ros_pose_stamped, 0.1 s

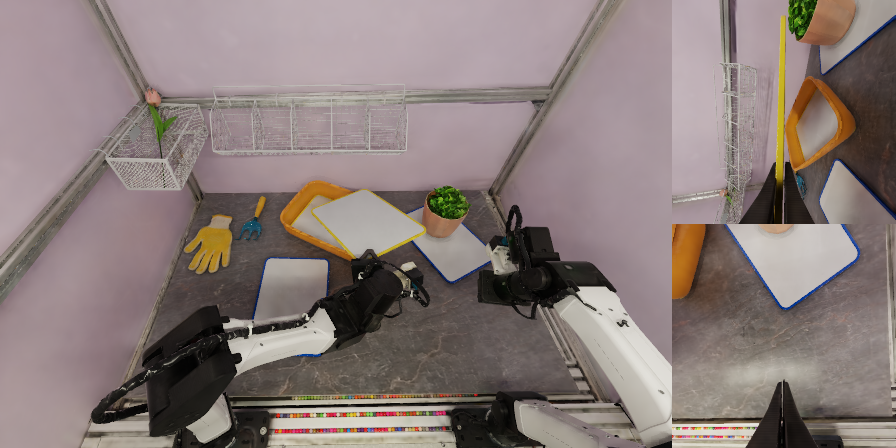R 255 -300 166, 36 5 -93, -11 -99 -10, 0. L 329 -28 219, 96 -14 -25, -26 -12 -96, 6. Camera -45 56 793, 63 -1 -77, -1 -100 0
right_pose: {position: {x: 0.2555, y: -0.2997, z: 0.1661}, orientation: {x: -0.980, y: 0.061, z: -0.183, w: 0.038}}
right_gripper: {position: 0.0000}
left_pose: {position: {x: 0.3285, y: -0.0283, z: 0.2186}, orientation: {x: -0.562, y: 0.554, z: -0.497, w: 0.361}}
left_gripper: {position: 0.0057}

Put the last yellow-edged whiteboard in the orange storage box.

right_pose: {position: {x: 0.2484, y: -0.2953, z: 0.1652}, orientation: {x: -0.978, y: 0.087, z: -0.186, w: 0.033}}
left_pose: {position: {x: 0.3729, y: -0.0212, z: 0.2053}, orientation: {x: -0.618, y: 0.490, z: -0.444, w: 0.425}}
left_gripper: {position: 0.0000}
